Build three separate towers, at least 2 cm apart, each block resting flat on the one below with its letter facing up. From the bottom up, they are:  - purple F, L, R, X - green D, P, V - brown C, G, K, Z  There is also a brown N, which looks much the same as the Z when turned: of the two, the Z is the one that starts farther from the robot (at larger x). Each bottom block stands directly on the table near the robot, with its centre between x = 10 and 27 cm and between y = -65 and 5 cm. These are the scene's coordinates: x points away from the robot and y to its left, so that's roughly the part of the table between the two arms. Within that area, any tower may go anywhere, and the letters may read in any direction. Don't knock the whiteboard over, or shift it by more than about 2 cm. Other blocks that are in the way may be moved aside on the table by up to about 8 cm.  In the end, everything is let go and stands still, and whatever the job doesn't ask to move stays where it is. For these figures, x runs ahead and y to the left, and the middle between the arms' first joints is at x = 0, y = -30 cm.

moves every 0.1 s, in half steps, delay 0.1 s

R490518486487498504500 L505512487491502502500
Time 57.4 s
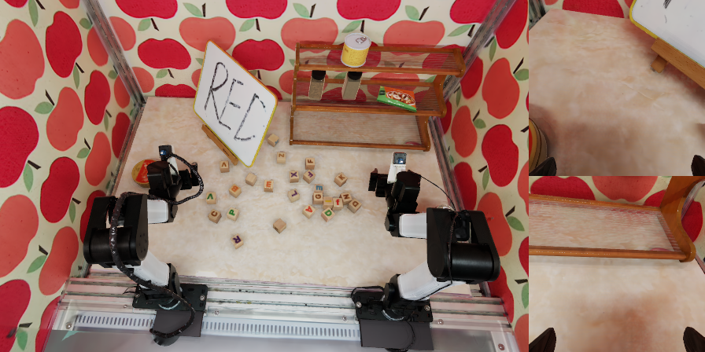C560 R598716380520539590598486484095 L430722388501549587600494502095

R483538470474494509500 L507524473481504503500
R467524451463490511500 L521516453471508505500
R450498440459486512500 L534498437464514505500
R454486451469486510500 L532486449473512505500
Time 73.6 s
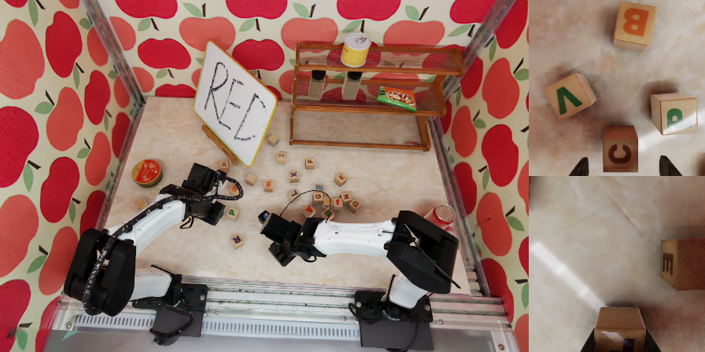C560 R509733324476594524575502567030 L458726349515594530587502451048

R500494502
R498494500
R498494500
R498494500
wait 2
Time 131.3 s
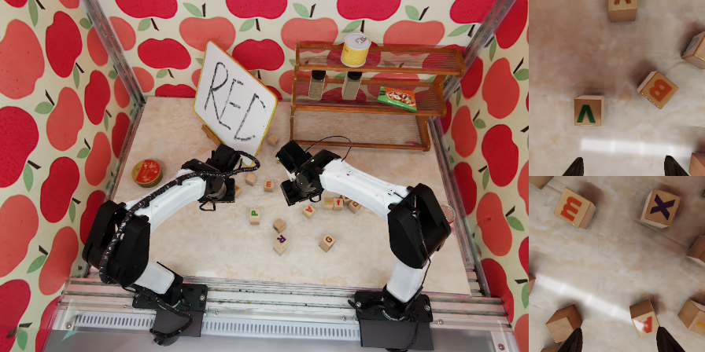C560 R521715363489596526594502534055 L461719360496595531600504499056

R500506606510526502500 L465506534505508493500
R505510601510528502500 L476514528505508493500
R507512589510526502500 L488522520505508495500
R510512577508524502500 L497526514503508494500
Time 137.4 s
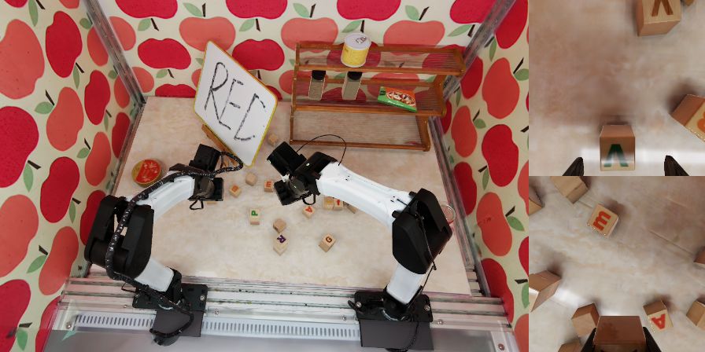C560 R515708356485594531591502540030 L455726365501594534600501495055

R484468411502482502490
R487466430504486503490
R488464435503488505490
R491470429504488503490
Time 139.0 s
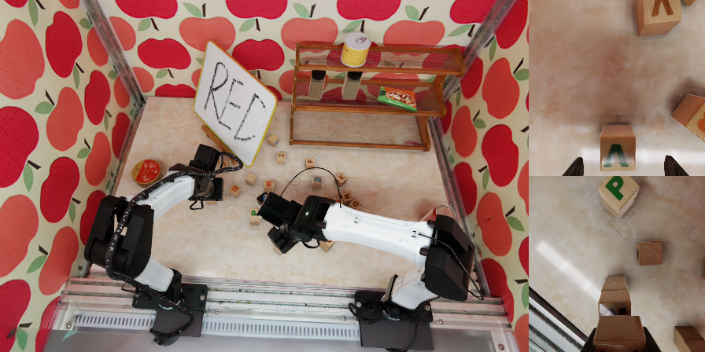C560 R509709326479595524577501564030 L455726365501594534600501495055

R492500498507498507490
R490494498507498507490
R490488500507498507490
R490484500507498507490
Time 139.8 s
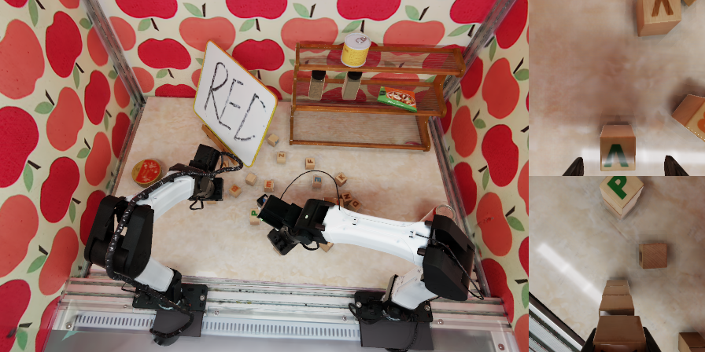C560 R509711325477594524576502565030 L455726365501594534600501495055

R496488501
R500492502
hold
hold
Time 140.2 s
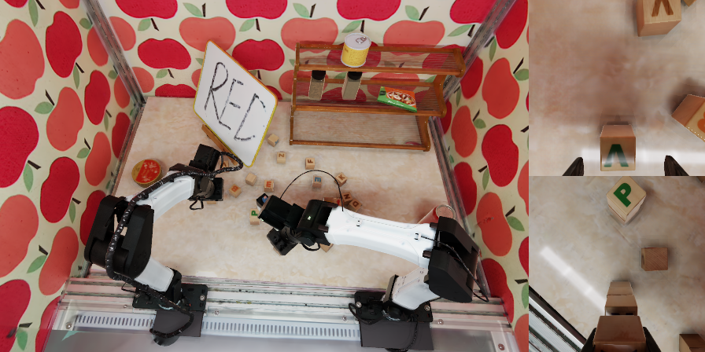C560 R508709325475593526576502565030 L455726365501594534600501495055

hold
hold
R498506502 L502514509504498499500
R496508501 L503526517509498498500
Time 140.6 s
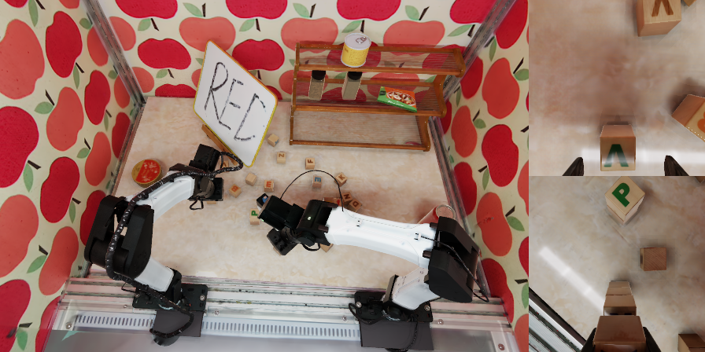C560 R508709325475593526576502565030 L455727365501594534600501495055

R496510501 L504528519509498498500
R498512502 L505528517506498499500
R498514502 L503528515
R500514502 L502530509
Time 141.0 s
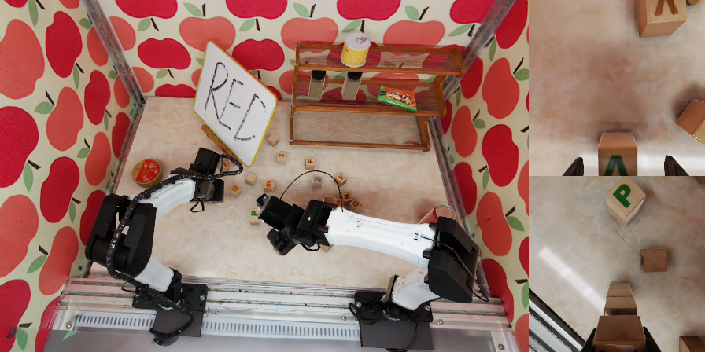C560 R508710325475593526576502565030 L455730366501593537600501496055

R498512502 L501532504498498500500
R498512502 L503526505
R500512500 L502524502
R500512500 L500524498496498501500
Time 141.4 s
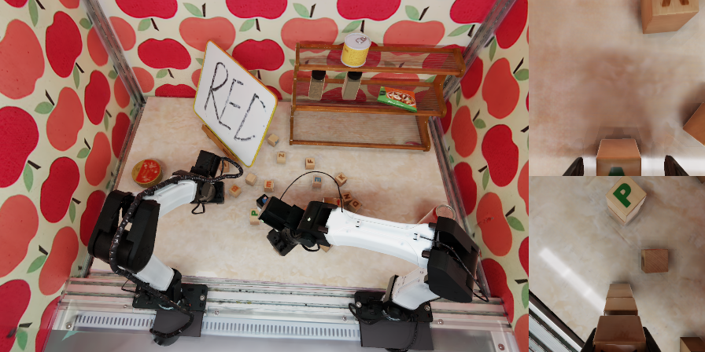C560 R508710325475593526576502565030 L455733366501593537600501496055

R502512500 L499526494494498501500
R500510500 L499522496
R500508500 L500518498
R500508500 L500514500
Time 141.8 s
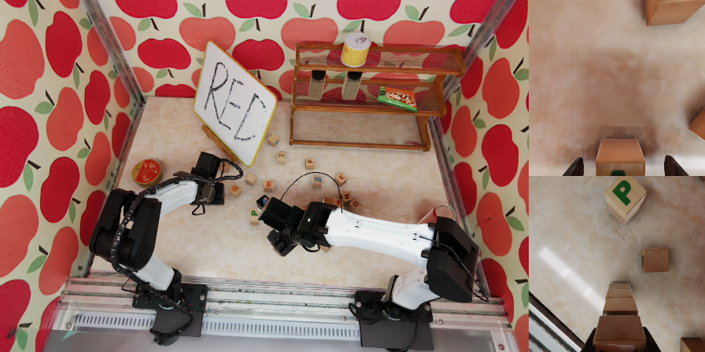C560 R508711325475593526576502565030 L455734365500594535600501496055

R500508500 L502512500
R500506500 L502514500
R500506500 L502514500
R500506500 L502512500
R500506500 L502506500
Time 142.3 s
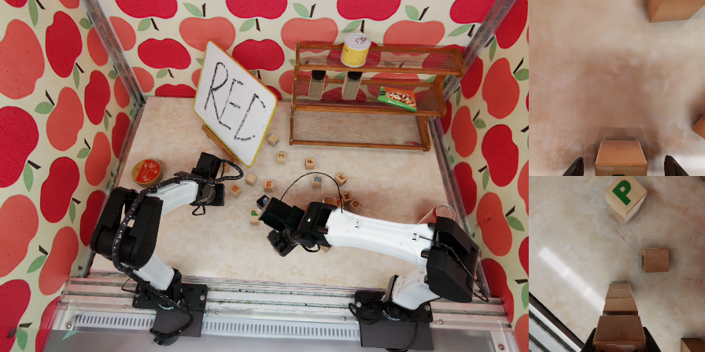C560 R508711325475593526576502565030 L455736365500594534600502497055

R500506500
R500504500
hold
hold
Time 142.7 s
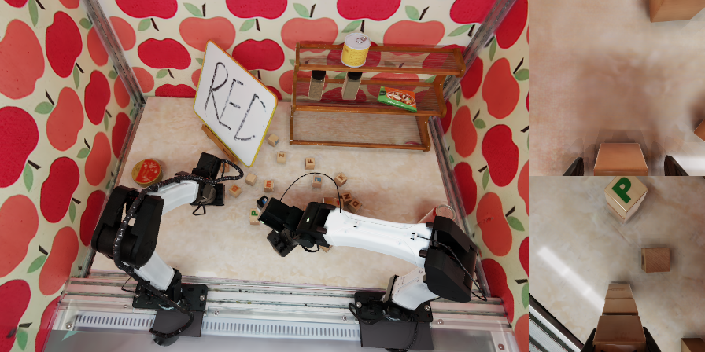C560 R508712325476593526576502565030 L455736365500594535600501497055

hold
R500500500500500500519 L500500500500502500461
R500500500500500500519 L500500500500502500461
R500500500500500500515 L500500500500502500479
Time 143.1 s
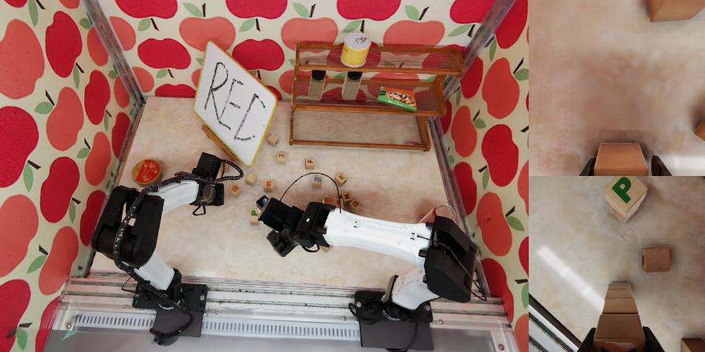C560 R508712325476593526576502565047 L455736365500594534600501497030

L500500500500500500487
L500500500500500500487
L500500500500500500487
R502498500498502498520 L500500498
R504496499498502498520 L499498494498502502490
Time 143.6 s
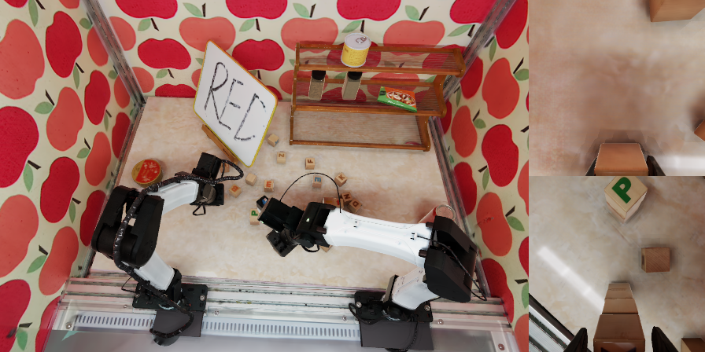C560 R508712325476593526576502565057 L455736365500594534600501497030

R509490496497502493511 L498494489496502501490
R513482494497500493500 L497490485493502503490
R511452494497500493500 L495472483491500502490
R509428496 L494454478489500504490
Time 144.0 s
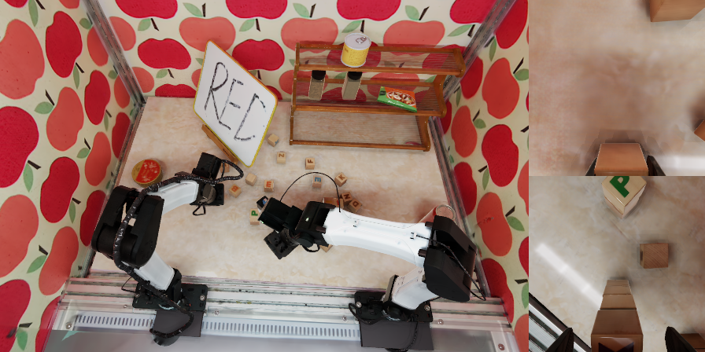C560 R509711325478594525576501565068 L455736365500594534600501497030

R508422510500496500500 L503432482493500503490
R516432523501494504500 L513414494502498500490
R541458540 L527412495507500497490
R557470556502498502500 L538422491506500499490
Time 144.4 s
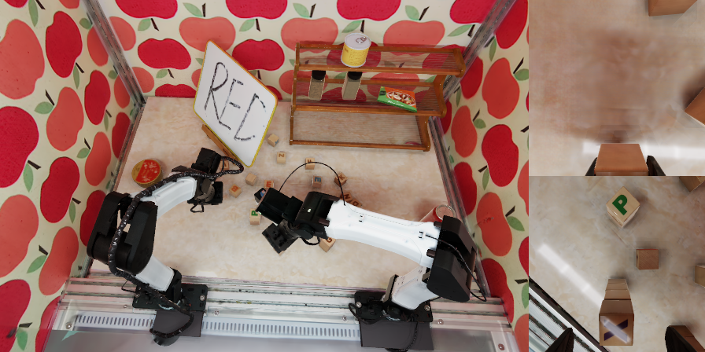C560 R510703328478594525575500566068 L456727363499595531600502497030

R558472558 L539434485
R559480554501496506500 L542442484504498501490
R561490552499496504500 L542444484506498499490
R563498553499498504500 L544442482506498499490
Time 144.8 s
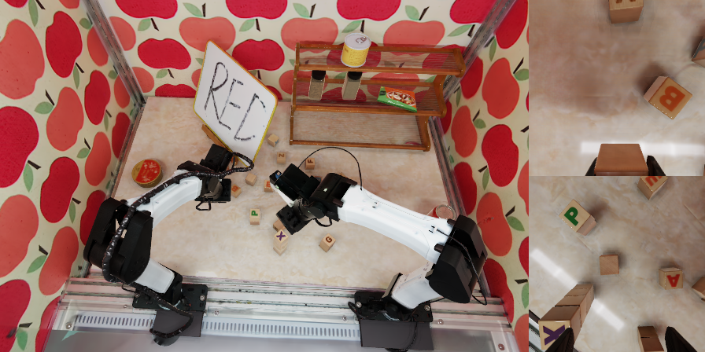C560 R520701340479594527578499563068 L464721360500595531600502493030

R540496534501496504500 L531450490506496499490
R536496535501492506488 L531452490506496499490
R539496542501492506488 L534456484506496499490
R549498554500492508493 L543452480506496499490
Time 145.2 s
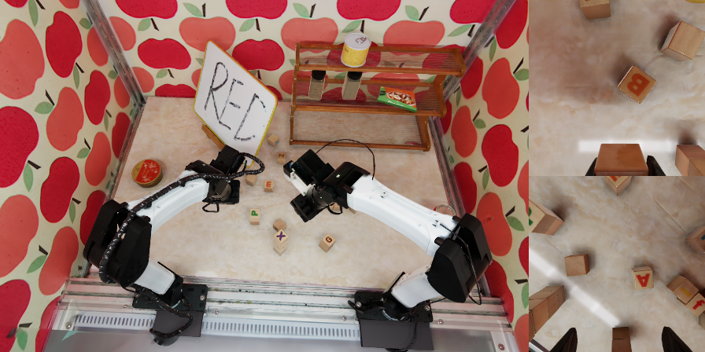C560 R528702347480594526578499562057 L470718357501595531600502492030

R555506562501494506500 L551452477506496499490
R552512559501490504500 L549454479506494499490
R548520558499490504500 L545462478506494501490
R548522558499490504500 L541470479504494501490
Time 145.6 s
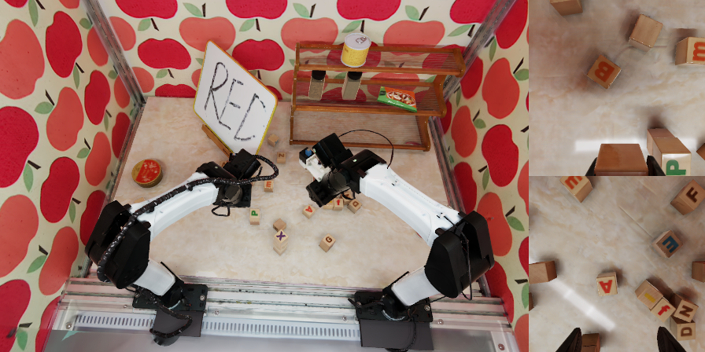C560 R539704358480594527580499560056 L479713352503594533600500490030

R547522562501490506500 L538478481504494503490
R545518564501490506500 L538482481504494503490
R542516567503490507500 L534486484504494503490
R540514569505490507500 L531488488504494503490
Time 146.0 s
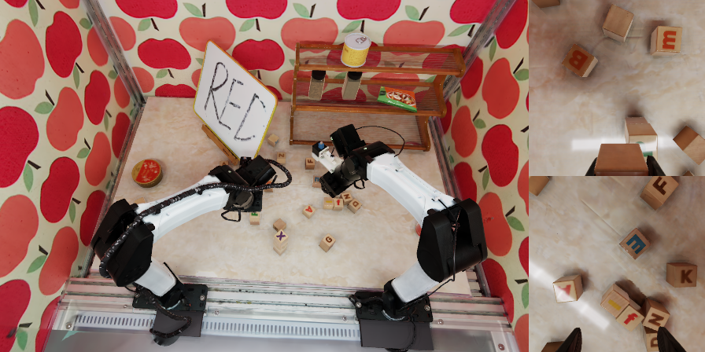C560 R549710367481595525580500560056 L486713348503594533599501489030

R539512571507490507500 L526490491504494503490
R538518568506492509500 L519496496504494501490
R533522563506492509500 L513502498504496501490
R526522554505492507500 L508504502504496501490
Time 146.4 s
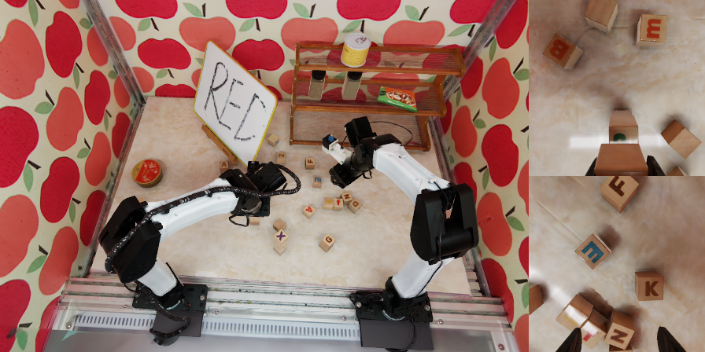C560 R558716376481595525580500561056 L490714346502595532600501490030

R514512541505492507500 L506504503506496501490
R506510534507492507500 L502508502
R499510524506494509500 L500512502
R498514520504496509500 L497512504
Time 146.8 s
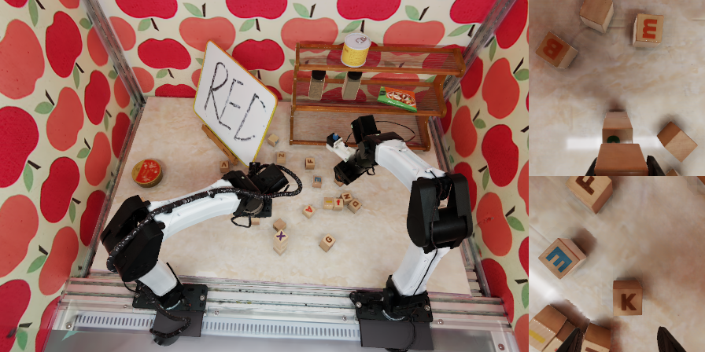C560 R561720381480595526578499562056 L491715346503594533600500491030

R499518514502496509500 L497512504
R500520508501498506500 L497508504
R499516504499498506500 L498504502
R498518500499498506500 L498504502
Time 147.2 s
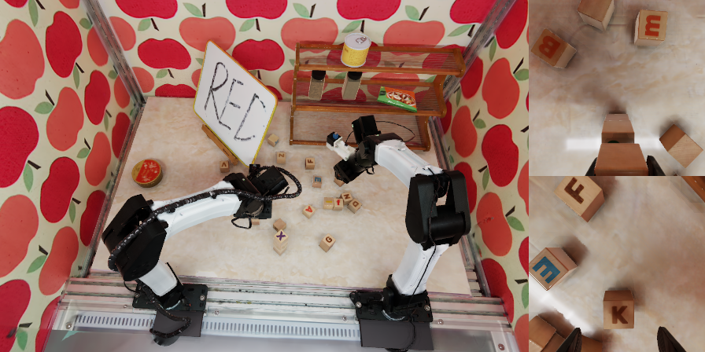C560 R561722383480594527578499562056 L491717346503594533600500491030

R498520500499498506500 L498506502
R498522498499498506500 L496508501
R498520498497498506500 L496506501
R498514498497498506500 L496502501
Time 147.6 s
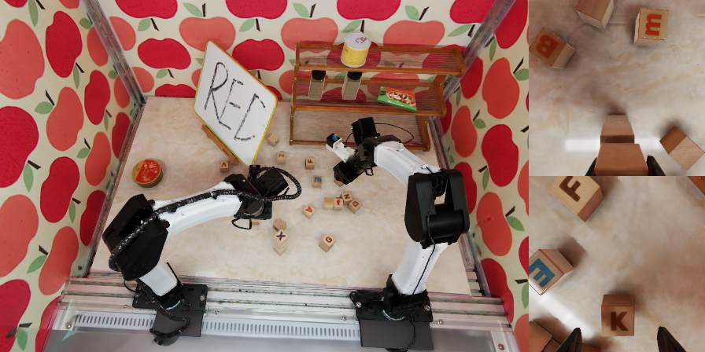C560 R561724383480594527578499563056 L491718346503594533600500491030

R498508498499498506500
R499506496499498506500 L498498502
R499504496499498506500
R499502496497498506500
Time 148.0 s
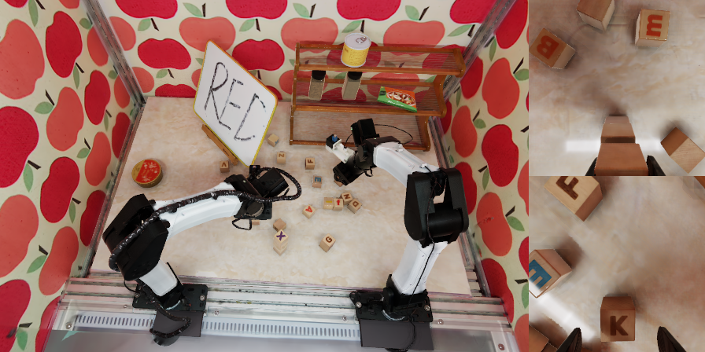C560 R561725383479594527578499563056 L491718346502594534600501492030

hold
hold
hold
hold
